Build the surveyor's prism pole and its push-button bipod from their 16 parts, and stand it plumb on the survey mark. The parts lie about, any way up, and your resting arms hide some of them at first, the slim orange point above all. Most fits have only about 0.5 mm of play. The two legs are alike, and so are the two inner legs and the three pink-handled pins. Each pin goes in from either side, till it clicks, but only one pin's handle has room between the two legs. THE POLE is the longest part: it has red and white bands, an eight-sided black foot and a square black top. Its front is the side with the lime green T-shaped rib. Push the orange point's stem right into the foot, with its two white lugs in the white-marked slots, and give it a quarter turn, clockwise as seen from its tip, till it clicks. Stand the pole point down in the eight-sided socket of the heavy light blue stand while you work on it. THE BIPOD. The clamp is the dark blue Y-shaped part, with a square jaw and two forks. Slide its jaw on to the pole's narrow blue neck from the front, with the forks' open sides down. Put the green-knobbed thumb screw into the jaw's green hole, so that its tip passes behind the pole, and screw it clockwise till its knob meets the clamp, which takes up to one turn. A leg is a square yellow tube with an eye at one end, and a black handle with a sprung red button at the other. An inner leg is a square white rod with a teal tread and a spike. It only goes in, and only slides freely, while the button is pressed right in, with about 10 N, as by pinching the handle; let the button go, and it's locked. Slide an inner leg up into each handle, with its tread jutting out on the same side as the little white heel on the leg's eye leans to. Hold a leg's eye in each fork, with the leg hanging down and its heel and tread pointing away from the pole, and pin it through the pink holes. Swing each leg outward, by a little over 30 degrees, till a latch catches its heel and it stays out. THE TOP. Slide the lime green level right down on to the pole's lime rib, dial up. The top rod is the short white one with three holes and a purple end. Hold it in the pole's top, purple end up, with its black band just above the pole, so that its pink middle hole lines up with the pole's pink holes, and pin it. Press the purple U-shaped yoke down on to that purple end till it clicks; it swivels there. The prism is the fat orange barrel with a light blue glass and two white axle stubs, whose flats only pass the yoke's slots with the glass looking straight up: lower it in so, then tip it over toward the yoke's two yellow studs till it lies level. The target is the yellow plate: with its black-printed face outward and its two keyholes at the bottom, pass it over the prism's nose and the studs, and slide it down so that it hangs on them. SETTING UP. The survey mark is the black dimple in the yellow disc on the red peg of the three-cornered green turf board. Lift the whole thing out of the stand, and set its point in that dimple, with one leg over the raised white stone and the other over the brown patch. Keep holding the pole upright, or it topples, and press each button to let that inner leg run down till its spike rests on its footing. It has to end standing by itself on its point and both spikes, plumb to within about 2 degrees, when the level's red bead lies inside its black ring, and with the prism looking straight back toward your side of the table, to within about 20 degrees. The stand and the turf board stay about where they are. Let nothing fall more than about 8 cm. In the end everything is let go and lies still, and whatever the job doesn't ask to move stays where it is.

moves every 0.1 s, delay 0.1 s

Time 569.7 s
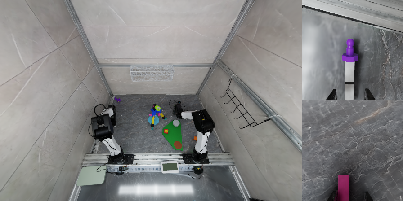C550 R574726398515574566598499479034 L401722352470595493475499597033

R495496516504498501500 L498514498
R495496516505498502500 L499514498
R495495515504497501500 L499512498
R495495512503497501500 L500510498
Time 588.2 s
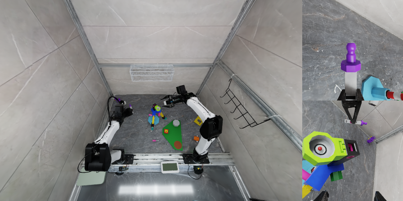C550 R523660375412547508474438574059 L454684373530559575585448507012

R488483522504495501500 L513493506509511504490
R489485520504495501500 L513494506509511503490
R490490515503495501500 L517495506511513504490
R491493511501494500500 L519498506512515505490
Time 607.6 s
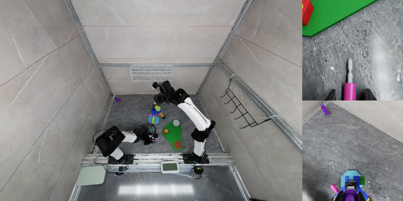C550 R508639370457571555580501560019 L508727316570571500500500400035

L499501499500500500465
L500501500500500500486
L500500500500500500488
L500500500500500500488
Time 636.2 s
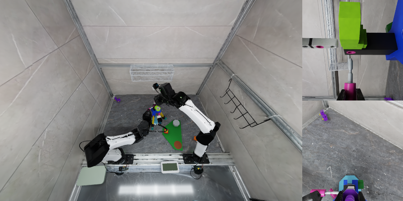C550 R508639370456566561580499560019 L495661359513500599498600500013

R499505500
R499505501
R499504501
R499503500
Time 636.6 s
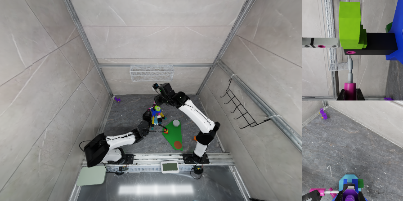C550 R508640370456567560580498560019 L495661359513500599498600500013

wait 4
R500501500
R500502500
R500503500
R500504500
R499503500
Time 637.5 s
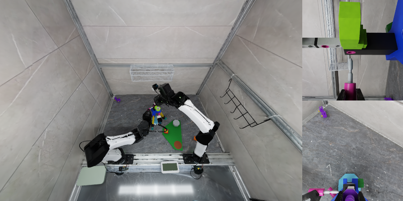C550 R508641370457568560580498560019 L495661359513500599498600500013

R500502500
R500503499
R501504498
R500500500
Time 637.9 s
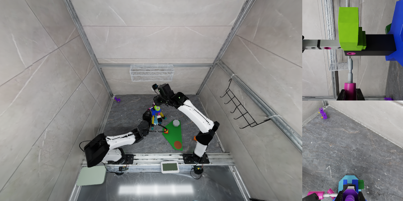C550 R507641371456566560580498560019 L495661359513500599498600500013

R500500500500500500490
hold
hold
hold
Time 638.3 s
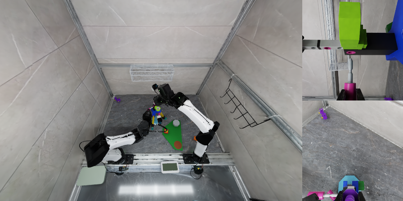C550 R507641371456566560580498560019 L495661359513500599498600500013

hold
R500498500
R500496500
R500496500
R500496500
R500498500
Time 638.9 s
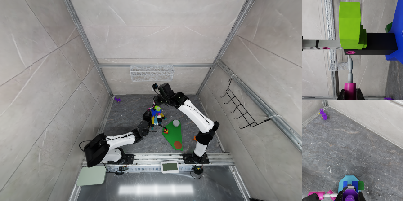C550 R507640371456566560580498560019 L495661359513500599498600500013

hold
R500498501
R500498501
R500498501
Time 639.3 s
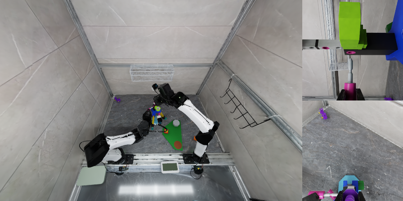C550 R507640371456567560580498560019 L495661359513500599498600500013

hold
hold
hold
hold
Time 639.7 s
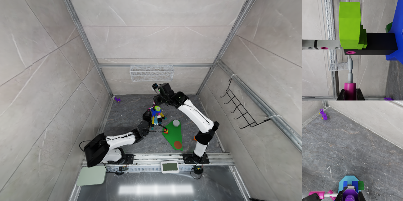C550 R507640371456567560580498560019 L495661359513500599498600500013

R500500499
R501501498
R501501497499500500490
R501501497
R501500497
R501500497
R501500497
R501499498
R501499498
R501499498
R501499498
R501499498
R501499498
R501499498
R501499498
R501499498
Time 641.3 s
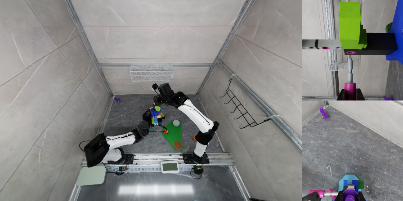C550 R507641370456567560580498561019 L495661359513500599498600500013

R501498499
R501498499
R501498500
hold
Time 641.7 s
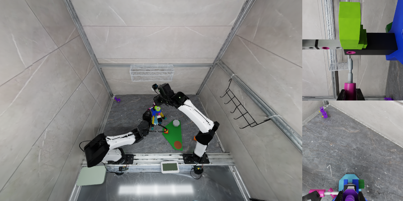C550 R508640370456567560580498561019 L495661359513500599498600500013

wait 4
R500501500
R500502500
R500503500
R500502501
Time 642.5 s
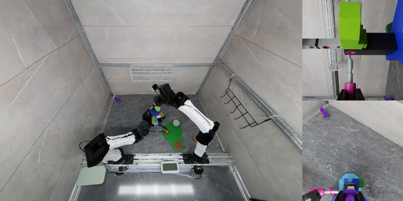C550 R508641370456568559580498560019 L495661359513500599498600500013

R499502501
R499502502
R499501503
R499500503
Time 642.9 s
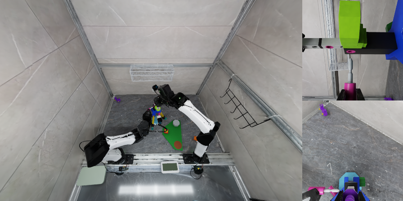C550 R508643369457569558579499561019 L495661359513500599498600500013

R499498502
R499497502502499502490
R499497502
R499496502
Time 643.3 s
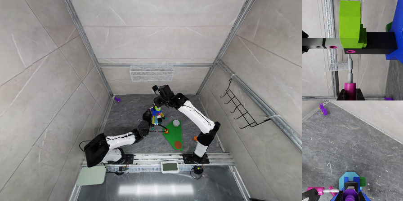C550 R508644369456568558579499561019 L495661359513500599498600500013

R498496502
R498496502
R499496502
R499496502
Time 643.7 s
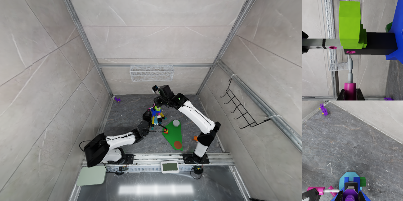C550 R508644369456568558579499561019 L495661359513500599498600500013

R499497502
R498497502
R499497502
R499497501
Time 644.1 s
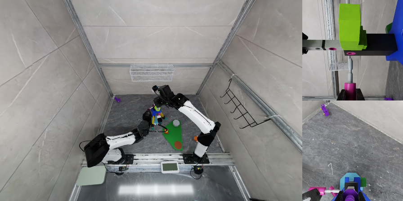C550 R507644369455568558579499562019 L495661359513500599498600500013

R499498501
R500498501
hold
hold
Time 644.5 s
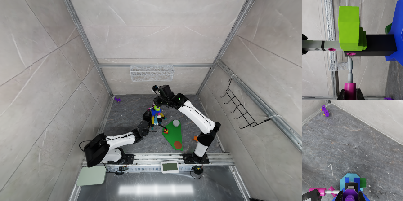C550 R507643369455567559579499562019 L495661359513500599498600500013

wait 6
R500502500
R500502500
R500503500499501499490
R499504500
R499506500498501498490
R499508500498501497490
R500510500498501497490
R500512501497502497490
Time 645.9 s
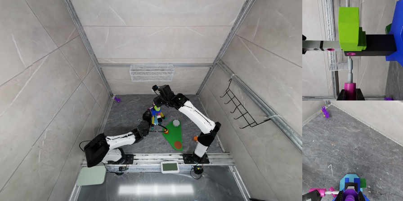C550 R507643369455567559579499562019 L495661359513500599498600500013

R500515501497501497490
R500517501497501497490
R500519501497501497490
R500519500497501497490
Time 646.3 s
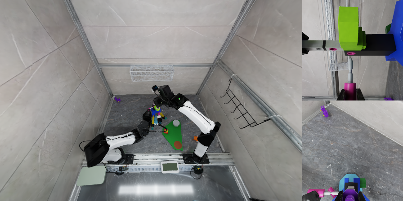C550 R507644370455567559579499561019 L495661359513500599498600500013

R500500500500500500490
R500500500
hold
hold
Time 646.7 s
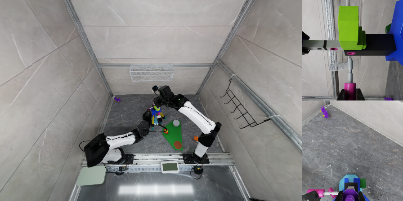C550 R507644370455566560579499561019 L495661359513500599498600500013

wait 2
R499501501498500499490
R499501501
R498502502498501499490
R498508502497501497490
R498513502495501496490
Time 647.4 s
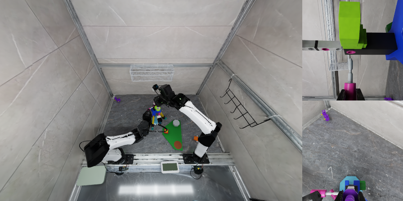C550 R507641370454565561579499561019 L495661359513500599498600500013

R499513502494501495490
R501512500495501496490
R502511499495501496490
R503510498496501497490
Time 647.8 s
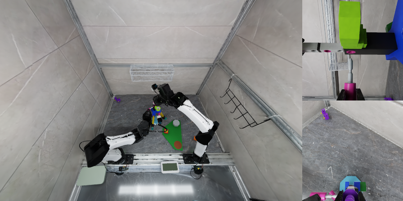C550 R506641371455566560579499561019 L495661359513500599498600500013

R502510498496501497490
R501510499497501497490
R501510499497500497490
R502510499497500497490
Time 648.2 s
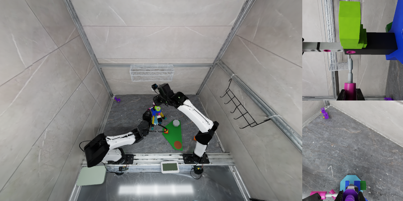C550 R506641371455567559579500561019 L495661359513500599498600500013

R502510499497500497490
R501509499497500497490
R501509498497500497490
R501509498498500497490
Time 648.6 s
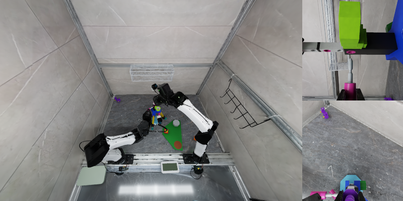C550 R506641371455567559579500561019 L495661359513500599498600500013

R502509499498500498490
R502509499498500498490
R502509499498500498490
R501509498498500498490
R501506499
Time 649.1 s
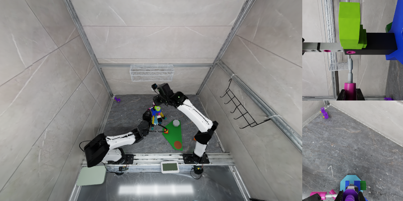C550 R506641371455567559580500561019 L495661359513500599498600500013

R500503500499500499490
R500502500
R500503500500500500490
R500505499
R500507499
R502508498
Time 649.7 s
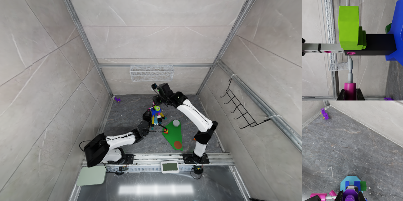C550 R506641371455567559580500561019 L495661359513500599498600500013

R503510497
R503512497
R503514497
R503515497498500497490
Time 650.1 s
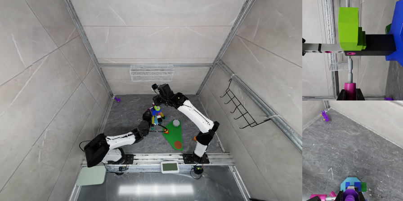C550 R506641371454565561580500560019 L495661359513500599498600500013

R503517497497500497490
R503519497497500497490
R504520497497500496490
R504522496496499496490
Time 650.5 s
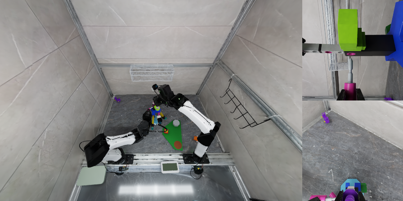C550 R506641371453563562580501560019 L495661359513500599498600500013

R504524496496499495490
R504526496495499495490
R500500500500500500490
hold
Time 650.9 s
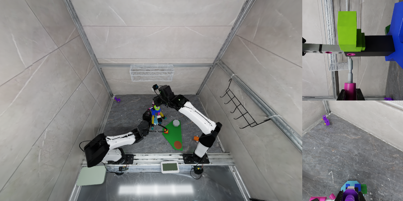C550 R506641371452561563580501560019 L495661359513500599498600500013

R500500500
R500499500
R500498500
R500497500
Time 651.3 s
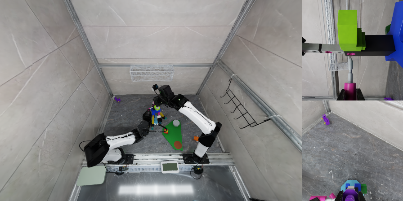C550 R506641371452562562580501560019 L495661359513500599498600500013

R500496500
R499495500
R499495500
R499495501
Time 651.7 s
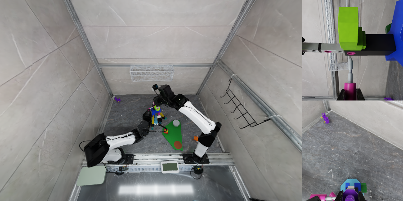C550 R506641371453563562580501560019 L495661359513500599498600500013

R499495501
R499495501
R499495501
R498493500
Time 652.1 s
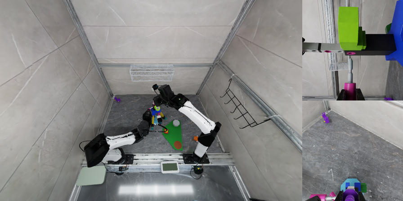C550 R506641371453563561580501560019 L495661359513500599498600500013

R498491500
R499489500
R500487501502500502490
R500487501503500503490
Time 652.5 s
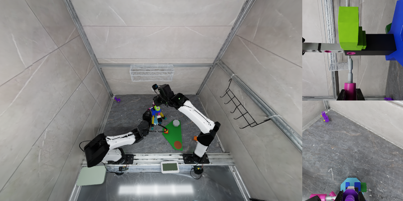C550 R506641371454565561580500560019 L495661359513500599498600500013

R500487501503500503490
R499487501503500503490
R499487501503500503490
R499487501503500503490
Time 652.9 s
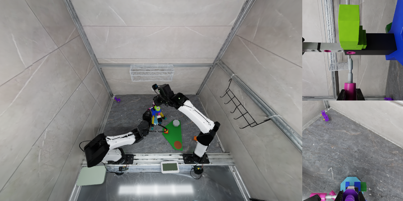C550 R506641371454565560580500560019 L495661359513500599498600500013

R499487501504500504490
R499487501504500504490
R498488501504500504490
R499488501504500503490
R499488501503500503490
R499489502503500503490
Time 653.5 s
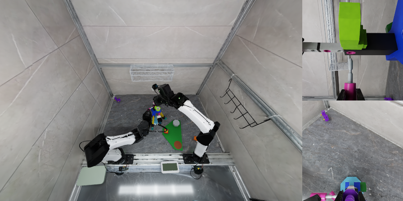C550 R506641371454565560580500560019 L495661359513500599498600500013

R500489501503500503490
R499490501503500503490
R500492499
R501494499
